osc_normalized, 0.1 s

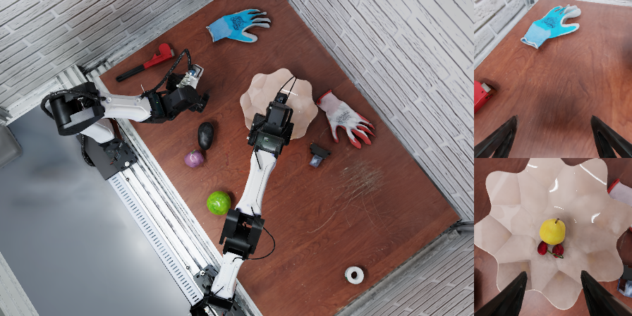R 451 30 96, 37 28 -89, 60 -80 0, 68. L 333 294 61, 69 31 -65, 37 -93 -5, 90. Camera 166 -170 1443, 10 13 -99, 81 -59 0

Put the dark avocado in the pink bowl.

[-0.038, -0.156, 0.037, 0.003, -0.008, -0.065, -0.54, -0.053, -0.179, 0.036, -0.094, 0.073, 0.112, -1.00]
